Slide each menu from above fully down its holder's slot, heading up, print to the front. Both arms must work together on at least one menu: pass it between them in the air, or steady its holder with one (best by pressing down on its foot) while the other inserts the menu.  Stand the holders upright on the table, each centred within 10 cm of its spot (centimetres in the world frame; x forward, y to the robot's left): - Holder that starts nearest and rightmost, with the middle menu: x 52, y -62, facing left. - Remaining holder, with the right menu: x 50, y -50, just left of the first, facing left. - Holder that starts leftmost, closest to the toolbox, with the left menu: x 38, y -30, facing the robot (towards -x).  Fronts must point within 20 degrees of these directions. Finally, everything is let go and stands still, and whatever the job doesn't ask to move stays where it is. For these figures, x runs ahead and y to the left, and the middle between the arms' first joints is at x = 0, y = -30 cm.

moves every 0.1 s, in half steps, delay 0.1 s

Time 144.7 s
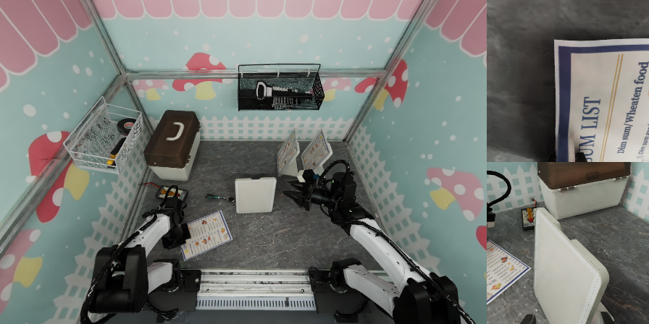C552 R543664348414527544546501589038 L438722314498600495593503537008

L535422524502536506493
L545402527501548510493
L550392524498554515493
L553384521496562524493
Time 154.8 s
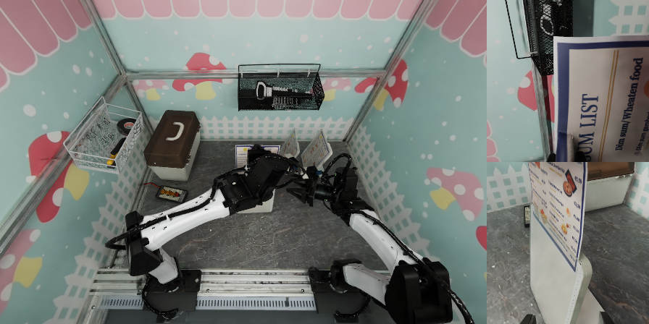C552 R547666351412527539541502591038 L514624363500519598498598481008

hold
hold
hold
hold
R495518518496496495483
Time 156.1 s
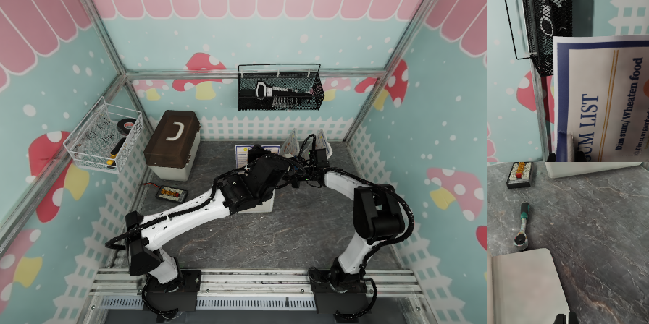C552 R536691377413547517521504598000 L514624363500519598499598481008

R426622450498460471500
R451610451498474478500
R468596465498484486500
R488578480498492492500
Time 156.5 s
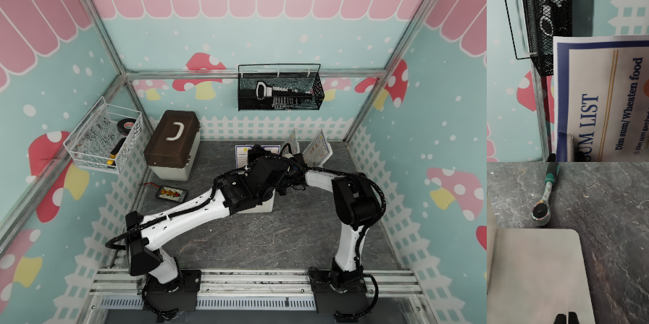C552 R525707372418557503504501600000 L514624363500519598499598481008

R496570485496496495500
R501560481495498497500
R500552477493498498500
R500542475491498498500
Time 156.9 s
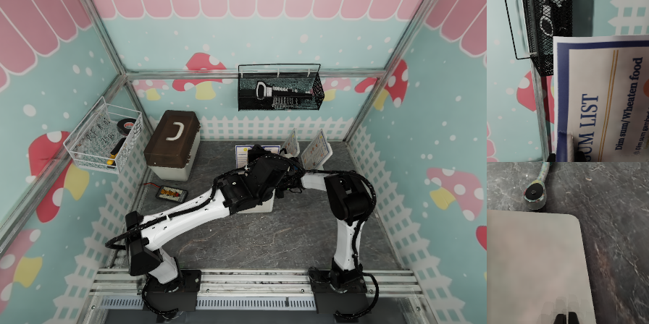C552 R525713373418558504504499600000 L514624363500519598499598481008

R500536475491498498500
R501532473489496499500
R500530471489496497500
R500528471487498497500
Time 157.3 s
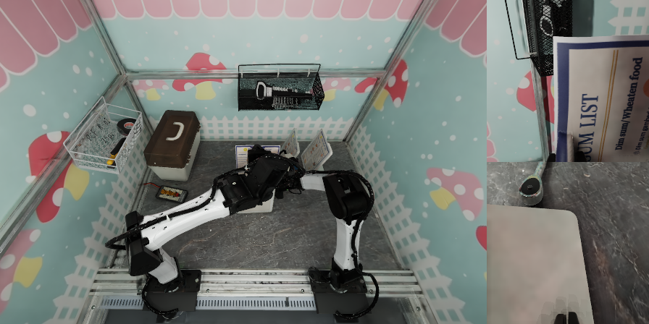C552 R525715373418558505504497600000 L514624363500519598499598481008

R500526471487498497500
R500526471489498497500
R501524473489498499500
R501518481491498498500
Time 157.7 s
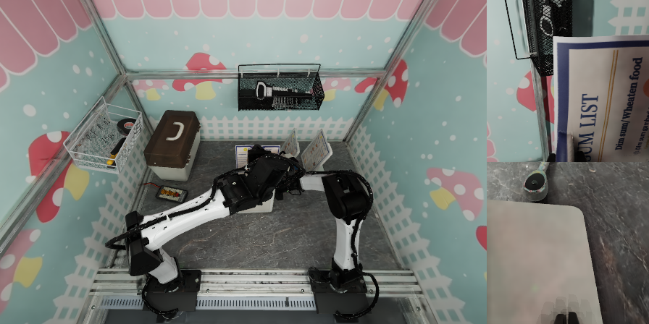C552 R525717371419558502503500600000 L514624363500519598499598481008

R502508491
R502504493
R502504493
R500504494
R500504494
R500504494
R501504496
R501504496
R501504496
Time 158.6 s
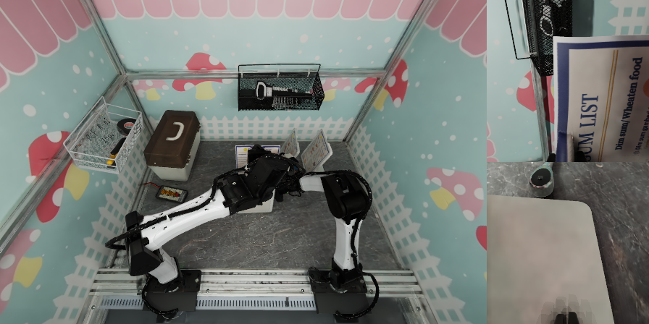C552 R525717371419558501502501600000 L514624363500519598499598481008

R501504498
R501504498
hold
hold
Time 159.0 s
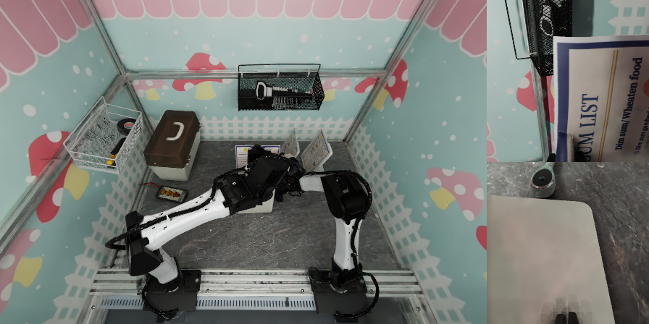C552 R525717370419558501502501600000 L514624363500519598499598481008

hold
hold
R501504498
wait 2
R501504498 L501518512500496500493
R501506498 L502536522500492500493
R501506498 L503548528500492500493
R501506498 L508556529499492502493
R501506498 L507550517
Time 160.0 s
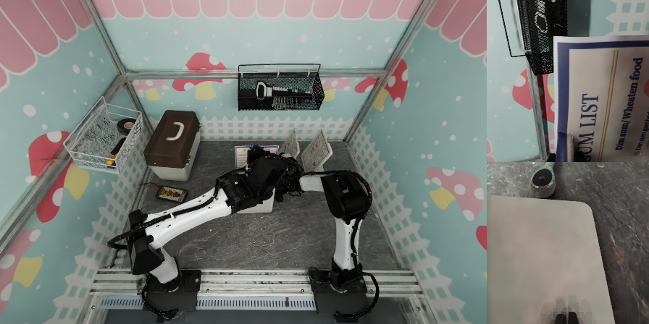C552 R525717370419558501502501600000 L514629365497520598498598480008

R501506498 L505542505
R501506498 L503542495
R501506498 L502540491503498495493
R501506498 L502522491505498495493
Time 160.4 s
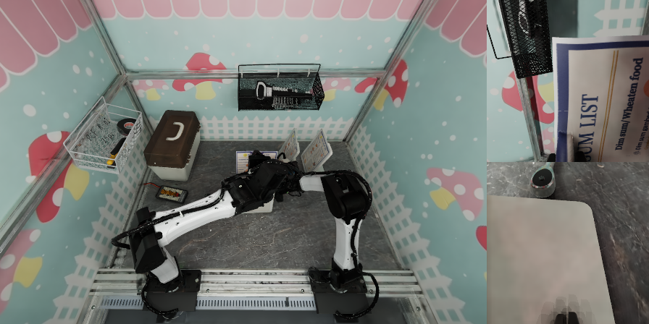C552 R525717370419558501502501600000 L514637367495521598496598479008

R501506498 L500504494504498493493
R501506498 L498488494504498493493
R501506498 L498488492505498495493
R501506498 L498490492503498495493
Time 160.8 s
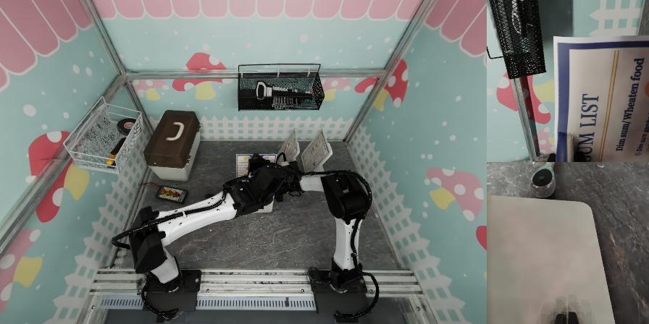C552 R525717370419558501502501600000 L514640367495521598497598479008

R501506498 L498490492
R501506498 L498492492
R501506498 L500492494
R501506498 L499492496
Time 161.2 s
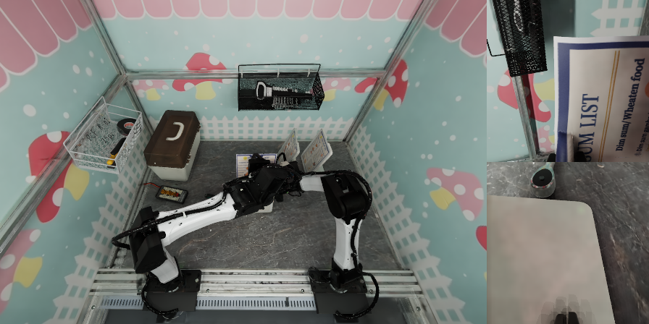C552 R525717370419558501502501600000 L514640367495520598498598480008

R501506498 L499494496
R501506498 L498496499
R501506498
R501506498
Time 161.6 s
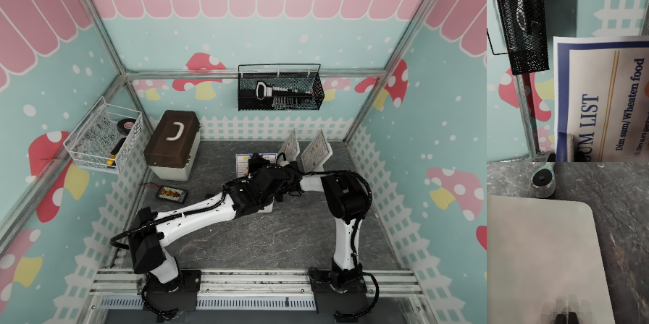C552 R525717370419558501502501600000 L514639366495519598500598480008

R501506498
R501506498
R501506498 L501516498
R501506498 L502530493
R501506498 L502540491
R501506498 L504538491
R501506498 L502532493
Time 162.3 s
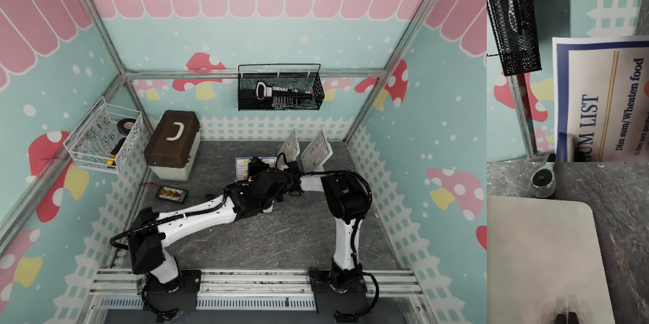C552 R525717370419558501502501600000 L514645365495521598497598479008

R501506498 L501530496
R501506498 L501534496
R501506498 L501536496
R501506498 L501524496
